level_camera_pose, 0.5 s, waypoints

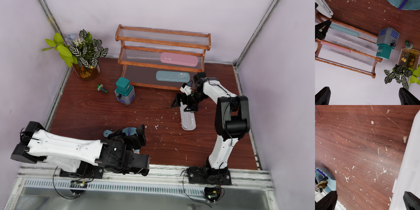R 140 815 466, -56 83 -2, 83 56 5, 87. L -92 655 269, 11 50 86, -95 30 -5, 88. Camera 883, 2 86 51, 100 -2 0
R535704367444583498583556505087 L477664317511550586405530495088

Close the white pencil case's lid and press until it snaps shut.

R535704365445583494583555504088
